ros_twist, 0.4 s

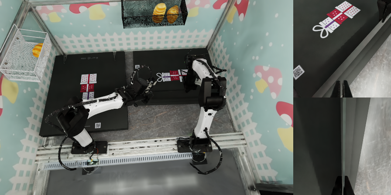R 335 -288 78, -20 0 -98, -98 -5 20, 2. L 294 -47 130, 51 -52 -68, -72 -70 1, 0. Camera -166 -7 965, 46 -2 -89, -2 -100 1

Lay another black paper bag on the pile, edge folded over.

right_twist: {linear: {x: 0.008, y: -0.001, z: 0.007}, angular: {x: 0.00, y: 0.00, z: 0.00}}
right_gripper: {position: 0.000}
left_twist: {linear: {x: 0.000, y: 0.000, z: 0.000}, angular: {x: 0.00, y: 0.00, z: 0.00}}
left_gripper: {position: 0.000}
